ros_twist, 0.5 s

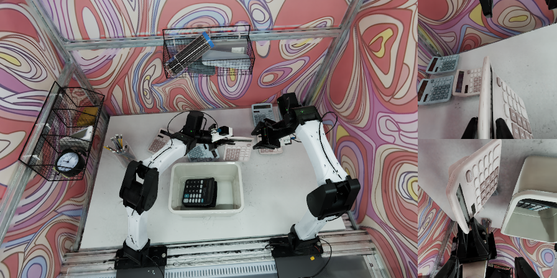R 343 -167 270, 19 59 -78, -98 7 -19, 48. L 400 -82 206, 7 -94 -34, -95 5 -32, 15. Camera -128 24 997, 56 -2 -83, -6 -100 -2

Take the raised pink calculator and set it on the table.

right_twist: {linear: {x: 0.066, y: 0.026, z: -0.058}, angular: {x: 0.00, y: -0.05, z: 0.00}}
right_gripper: {position: 0.047}
left_twist: {linear: {x: 0.000, y: 0.000, z: 0.000}, angular: {x: 0.00, y: 0.00, z: 0.00}}
left_gripper: {position: 0.000}
